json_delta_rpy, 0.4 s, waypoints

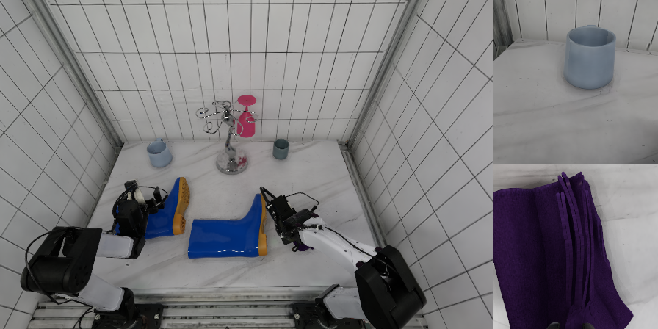R 254 -236 75, 43 -28 -86, 22 -89 39, 11. L 386 322 116, 95 19 -23, 20 -98 4, 93. Camera -122 -60 882, 64 0 -77, -1 -100 0

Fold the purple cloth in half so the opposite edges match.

{"right": {"position": {"x": -6.1, "y": -3.3, "z": -15.2}, "rotation": {"roll": -12.5, "pitch": -2.1, "yaw": -1.9}, "grip": 0.00}, "left": {"position": {"x": 0.0, "y": 0.1, "z": 0.0}}}
